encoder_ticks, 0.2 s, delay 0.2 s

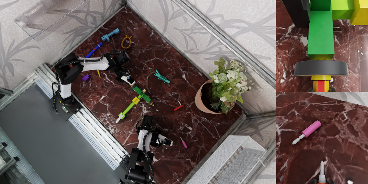R joints 31 101 40 -38 60 101, 261 -317 35, 38 -78 -50, -90 -43 -2, 11. L joints -13 114 66 -25 45 67, 353 96 35, 3 -74 -67, -100 -4 0, 17. Camera 179 -152 1166, 15 15 -98, 71 -70 0
2401,3197,2505,1618,2726,3198,11,1895,3344,2804,1759,2558,2807,17

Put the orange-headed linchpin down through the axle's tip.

2370,3146,2632,1476,2564,3197,0,1892,3345,2804,1756,2555,2807,0
